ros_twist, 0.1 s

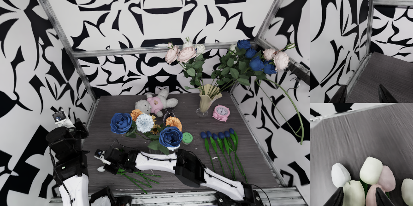R 193 348 44, 23 69 -68, 95 -31 1, 41. L 278 437 326, 88 41 -23, 43 -90 0, 41. Camera -75 68 824, 67 0 -74, -4 -100 -3

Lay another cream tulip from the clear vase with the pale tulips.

right_twist: {linear: {x: -0.002, y: 0.000, z: 0.006}, angular: {x: 0.00, y: 0.00, z: 0.00}}
right_gripper: {position: 0.042}
left_twist: {linear: {x: 0.000, y: 0.000, z: 0.000}, angular: {x: 0.00, y: 0.00, z: 0.00}}
left_gripper: {position: 0.040}
